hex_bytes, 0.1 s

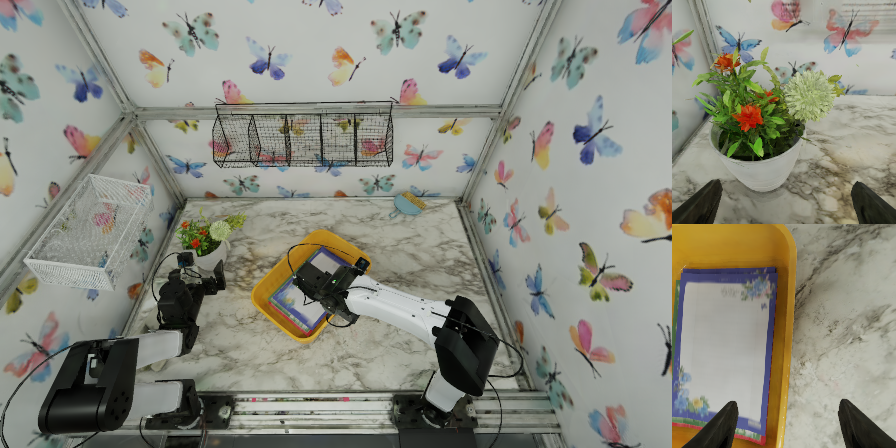R 15 761 364, 12 88 45, 83 16 -54, 76. L -389 755 467, -7 21 98, 100 2 7, 94. Camera 901, -1 77 63, 100 1 0

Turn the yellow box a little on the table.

7BA7D785D7F27CF81F33D800800800800800800000
